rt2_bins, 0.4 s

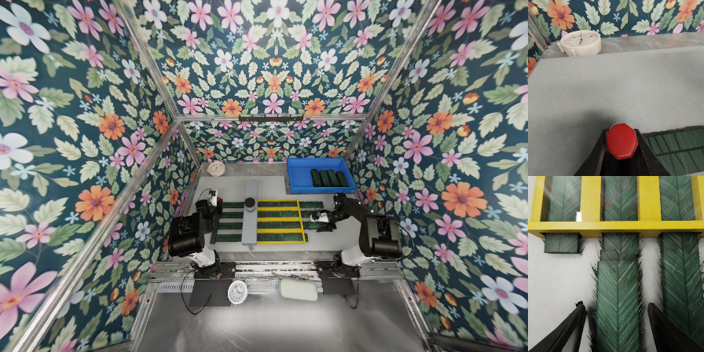R 216 -248 41, -2 53 -85, 100 2 -2, 63. L 367 342 63, 89 -13 -45, -14 -99 0, 25. Camera -119 63 898, 63 0 -77, -1 -100 0

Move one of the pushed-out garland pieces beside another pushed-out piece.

0 128 127 120 128 128 127 77 128 128 128 128 128 128 223
